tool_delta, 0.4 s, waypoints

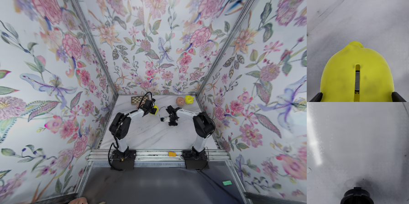R 183 849 414, -6 100 1, 9 0 100, 1. L -5 766 554, 36 71 61, 87 -1 -50, 74. Camera 885, 0 76 65, 100 0 0

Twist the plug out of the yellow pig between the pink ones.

R484497513501493499499 L482500518500497502461
